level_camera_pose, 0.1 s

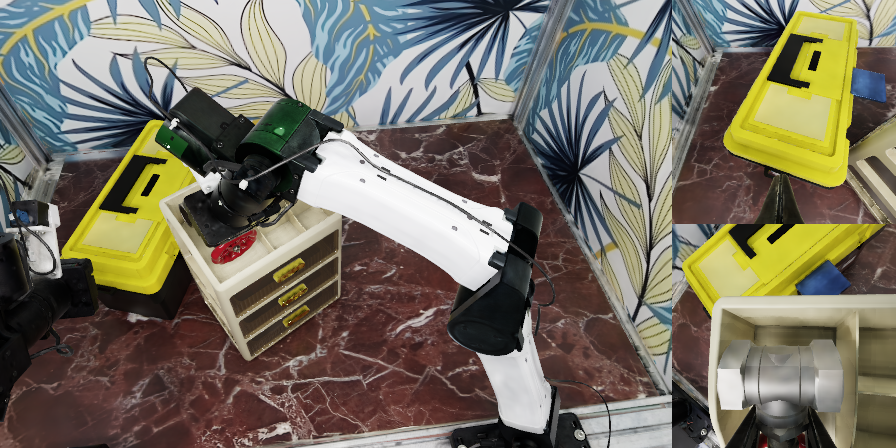R -157 496 377, -43 85 31, 75 14 64, 31. L -351 539 335, -9 57 82, 99 0 11, 0. Camera 774, 0 80 60, 100 0 0
R461624344457585531575514564031 L412635334491557582599500511000

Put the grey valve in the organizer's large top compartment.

R462627344460587528576514563046
